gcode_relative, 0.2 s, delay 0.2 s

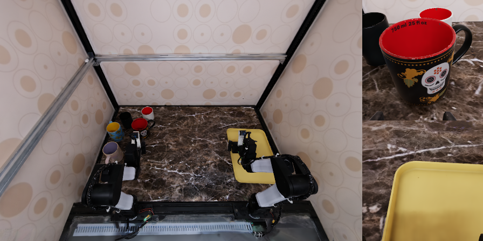R 377 -303 61, 87 -7 -48, -5 -100 6, 93. L 368 318 100, 95 10 -29, 7 -99 -10, 47. Camera -123 69 885, 63 -1 -77, -1 -100 1

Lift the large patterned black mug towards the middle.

T2 G91 G1 X4.0 Y7.0 Z11.0 A-1.5 B7.4 C-0.3 S37.9
